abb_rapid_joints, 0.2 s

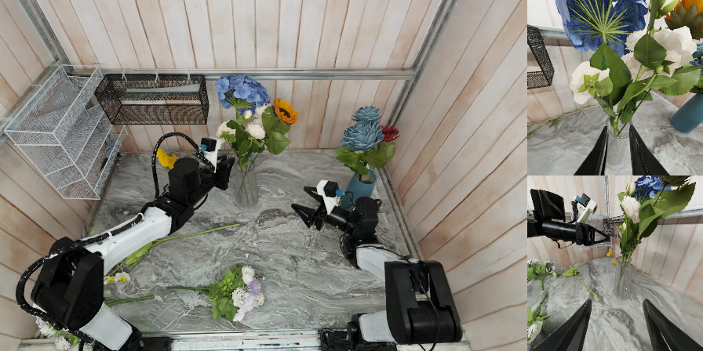R joints 1 81 28 53 -55 0, 345 -168 226, 58 82 -1, 82 -58 -2, 70. L joints -29 94 64 20 2 -5, 451 47 281, 84 -51 -17, -50 -86 10, 26. Camera -117 -42 901, 63 -2 -77, -3 -100 0
T_ROB_R: MoveAbsJ [0.7,81.4,27.8,52.9,-54.5,-0.4], vmax, fine, tool0;
T_ROB_R: g_MoveTo 69.7;
T_ROB_L: MoveAbsJ [-29.2,93.5,63.7,20.4,1.9,-5.4], vmax, fine, tool0;
T_ROB_L: g_MoveTo 25.7;

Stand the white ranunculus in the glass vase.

T_ROB_R: g_MoveTo 70.0;
T_ROB_L: MoveAbsJ [-29.4,84.4,60.0,12.3,-3.8,-7.6], vmax, fine, tool0;
T_ROB_L: g_MoveTo 25.9;
